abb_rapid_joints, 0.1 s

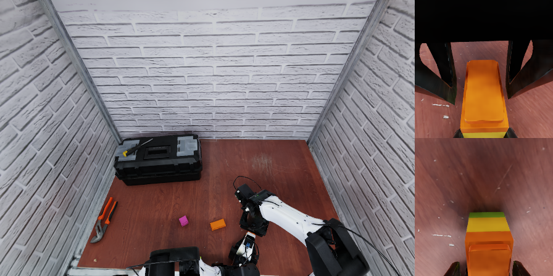R joints 32 94 59 -55 0 56, 229 -165 44, -2 -1 -100, -42 -91 2, 43. L joints -82 129 60 39 -53 -25, 195 -150 17, 85 -40 -33, -43 -90 -1, 30. Camera -53 -12 891, 69 4 -72, 3 -100 -3
T_ROB_R: MoveAbsJ [32.5,94.2,58.7,-55.4,-0.3,55.8], vmax, fine, tool0;
T_ROB_R: g_MoveTo 43.4;
T_ROB_L: MoveAbsJ [-82.4,129.3,59.7,38.7,-52.6,-24.6], vmax, fine, tool0;
T_ROB_L: g_MoveTo 30.4;

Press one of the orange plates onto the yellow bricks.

T_ROB_R: MoveAbsJ [32.5,92.8,63.9,-61.4,0.2,55.9], vmax, fine, tool0;
T_ROB_R: g_MoveTo 43.5;
T_ROB_L: g_MoveTo 0.0;
